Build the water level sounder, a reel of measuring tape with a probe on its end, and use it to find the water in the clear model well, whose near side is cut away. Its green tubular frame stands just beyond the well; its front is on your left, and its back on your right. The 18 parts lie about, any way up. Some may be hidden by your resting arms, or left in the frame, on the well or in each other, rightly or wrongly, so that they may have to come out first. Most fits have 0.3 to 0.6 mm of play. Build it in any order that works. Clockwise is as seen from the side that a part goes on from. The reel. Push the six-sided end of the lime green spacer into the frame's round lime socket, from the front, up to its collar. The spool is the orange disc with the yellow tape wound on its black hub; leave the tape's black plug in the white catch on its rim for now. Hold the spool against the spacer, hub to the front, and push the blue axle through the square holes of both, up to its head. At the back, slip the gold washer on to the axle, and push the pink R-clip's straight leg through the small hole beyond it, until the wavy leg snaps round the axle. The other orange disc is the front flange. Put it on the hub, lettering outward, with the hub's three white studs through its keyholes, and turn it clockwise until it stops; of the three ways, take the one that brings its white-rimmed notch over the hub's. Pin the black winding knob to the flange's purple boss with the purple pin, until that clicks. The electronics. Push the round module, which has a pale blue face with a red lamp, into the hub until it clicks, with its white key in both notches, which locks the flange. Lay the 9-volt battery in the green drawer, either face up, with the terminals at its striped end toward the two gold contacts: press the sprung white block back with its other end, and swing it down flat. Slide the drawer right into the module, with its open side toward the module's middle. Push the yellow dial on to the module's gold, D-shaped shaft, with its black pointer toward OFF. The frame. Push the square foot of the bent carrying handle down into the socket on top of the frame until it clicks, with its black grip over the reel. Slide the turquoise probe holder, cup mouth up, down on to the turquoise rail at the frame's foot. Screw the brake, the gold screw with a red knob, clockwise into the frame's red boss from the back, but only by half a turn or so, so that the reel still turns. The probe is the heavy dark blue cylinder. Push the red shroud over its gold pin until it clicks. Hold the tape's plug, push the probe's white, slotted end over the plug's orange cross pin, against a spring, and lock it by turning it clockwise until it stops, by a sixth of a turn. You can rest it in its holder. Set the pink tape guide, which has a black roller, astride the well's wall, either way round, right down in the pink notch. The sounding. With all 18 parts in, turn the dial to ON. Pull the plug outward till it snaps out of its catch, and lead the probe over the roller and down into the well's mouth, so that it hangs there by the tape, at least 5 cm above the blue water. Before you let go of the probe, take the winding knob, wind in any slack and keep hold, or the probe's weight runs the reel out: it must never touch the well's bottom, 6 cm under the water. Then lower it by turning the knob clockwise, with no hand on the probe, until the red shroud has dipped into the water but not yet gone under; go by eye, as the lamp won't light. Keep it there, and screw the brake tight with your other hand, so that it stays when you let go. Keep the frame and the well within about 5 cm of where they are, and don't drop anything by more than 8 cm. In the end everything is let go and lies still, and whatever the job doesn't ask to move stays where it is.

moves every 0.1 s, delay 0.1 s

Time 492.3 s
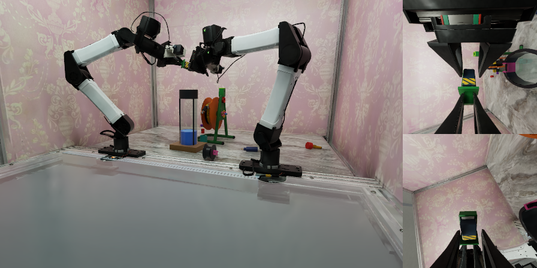C511 R486476522448517584481593470034 L477473520574531560483595472015

R502497494500500500475
R501497495500500500475
R499499497499500500487
R499499498
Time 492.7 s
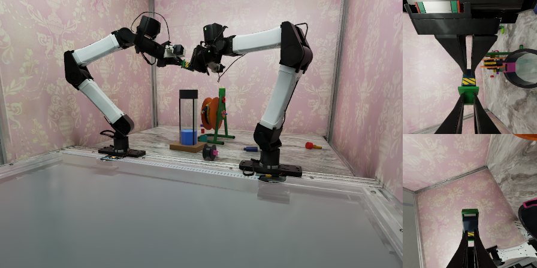C511 R487475521448516584481593470009 L477473520574531560483595472015

R499498498
R499497499
R499496499
R499496499
R499496499
R499496499
R499496499
R500496500
R500496500
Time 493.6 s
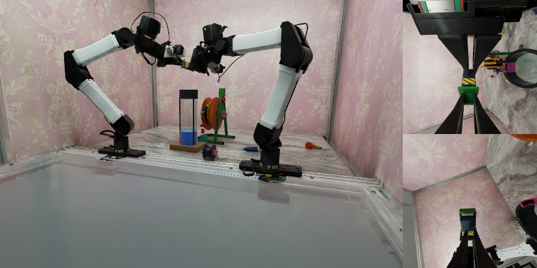C511 R487476521448517584481593469009 L477473520574531560483595472015

R500496500
R500497500
hold
hold
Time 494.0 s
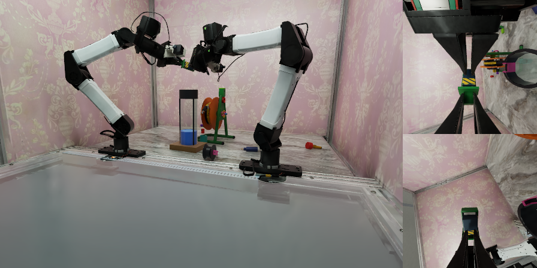C511 R487475521448517584481593469009 L477473520574531560483595472015

hold
R499501503
R499501506
R499501506
R497503506
R495505507 L500499499
R495507509 L501499498499501500490
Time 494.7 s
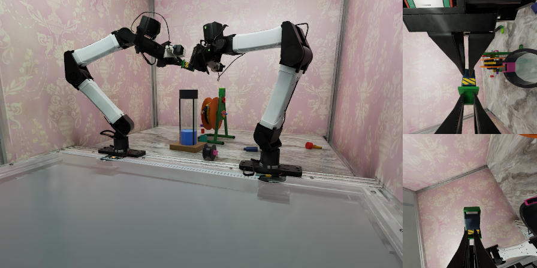C511 R486474521448516584480593470009 L477473520574531560483594472015

R495507509 L502499497499502499490
R495505508500499499500 L503497496499503499490
R495503506 L504496495499503498490
R496502506 L504497495499503498490
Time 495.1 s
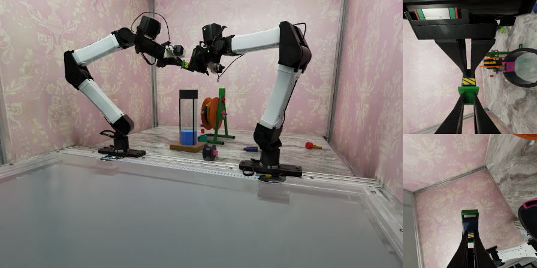C511 R486476522448518584481593469009 L477473520574532560482594472015

R497502505 L503496495499503498490
R497502505 L503496496499503498490
R496502505 L503496496499503498490
R497502504 L503496496499503498490
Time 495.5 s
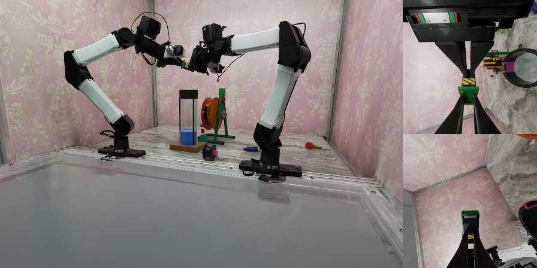C511 R486476522448517584481593469009 L477473520574532560482594472015

R497502503 L503496496499503498490
R499502502 L504496495499503498490
R499502502 L504496495499503498490
R499502502 L503496495499503498490
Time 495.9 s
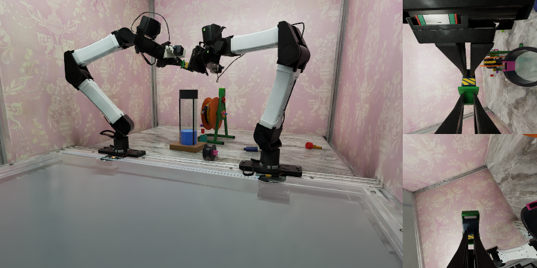C511 R486476523448517584481593469009 L476473520573531561482594472015

R499502501 L503496495499503498490
R500502501 L503496495499504498490
R500502501 L504496495499504498490
R500502501 L504496495499504498490
R500503501 L504497495499503498490
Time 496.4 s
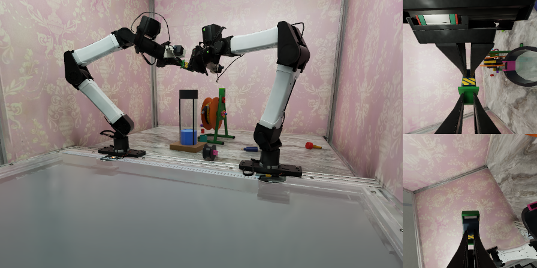C511 R485475523448517584481593470009 L476473520573531561482595472015

R500503501 L504497495499503498490
R500504500 L504498495499503498490
R500504500 L504498495499503498490
R503502494 L501498498499501499490
R507501488 L499499501500499500490
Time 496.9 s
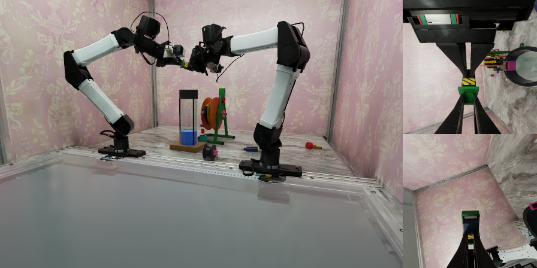C511 R485475523447516583481593470009 L476472520573531561483595472015

R510500484
R512501481
R513502481 L498503504
R512503483 L496503506501496502490
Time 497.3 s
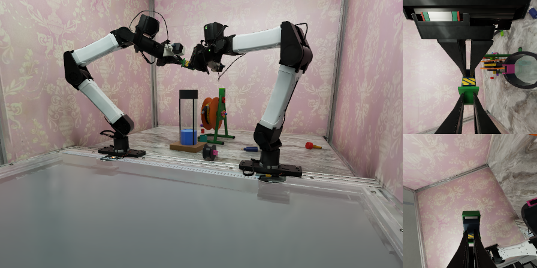C511 R487474521447515583480594470009 L477472518576531557483594472015

R510504486 L495503509502494502490
R510504486 L494502511502493502490
R511504485 L493502511502492502490
R512503483 L493502511502493501490
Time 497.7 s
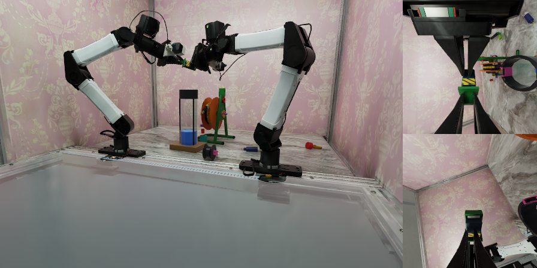C511 R488473519447515584481594471009 L478472517577531555482594471015

R512502483 L493501509502494501490
R510503486 L495502506501496501490
R508505489 L497503504501497501490
R507507491 L498503502
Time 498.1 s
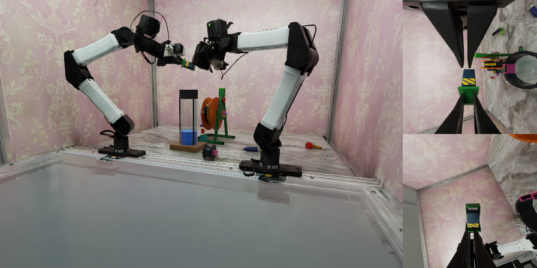C511 R490472517447515584480594471009 L477472519575531559483595472015

R506507491 L499503501
R506506491 L500504500
R506503493 L501504499
R504501496 L501503499
